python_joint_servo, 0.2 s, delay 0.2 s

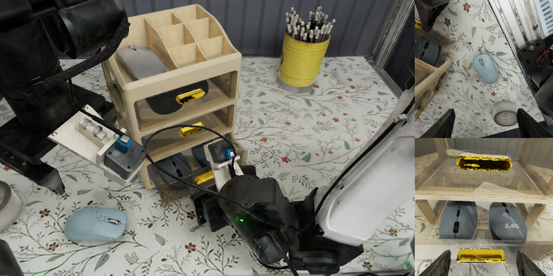R joints 76 101 24 50 47 18, 199 5 59, 85 41 -34, 45 -89 4, 72. L joints -48 67 74 -93 -2 73, 117 184 205, 5 -2 -100, -85 52 -5, 69. Camera -133 30 497, 71 -3 -70, -4 -100 1
right.servo_j([1.326, 1.770, 0.415, 0.877, 0.823, 0.312])
right.gripper.move(0.072)
left.servo_j([-0.837, 1.175, 1.285, -1.629, -0.031, 1.278])
left.gripper.move(0.069)

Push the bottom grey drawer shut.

right.servo_j([1.191, 1.873, 0.535, 0.932, 0.681, 0.231])
left.gripper.move(0.068)
